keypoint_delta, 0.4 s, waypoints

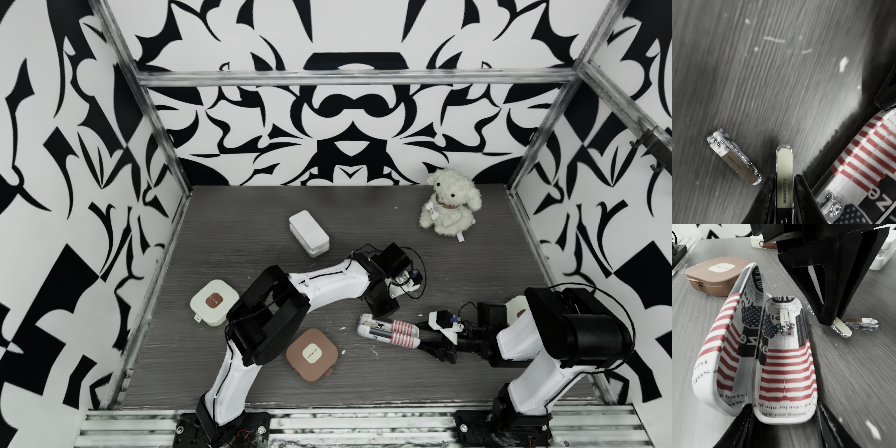R 219 868 331, -91 35 24, 26 1 97, 43. L 135 849 404, 31 94 13, 37 0 -93, 11. Camera 885, 1 78 63, 100 -1 0

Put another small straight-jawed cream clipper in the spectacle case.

R500500500511500542489500458 L475477496505496472530496454
